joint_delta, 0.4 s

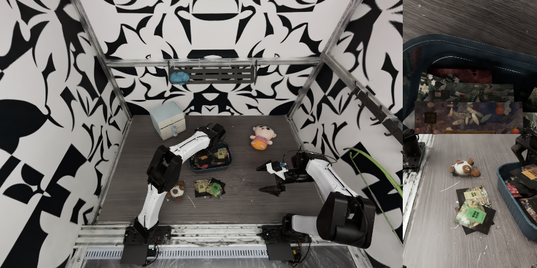R joints -13 75 48 -81 -66 -110, 183 -189 185, 7 91 -40, 100 -8 0, 86. L joints -39 124 104 -62 -18 -61, 382 61 88, 30 17 -94, 40 -92 -4, 77. Camera -124 71 883, 63 -1 -78, -1 -100 0

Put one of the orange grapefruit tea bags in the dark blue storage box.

R500500500500500500501 L501498505505509510499
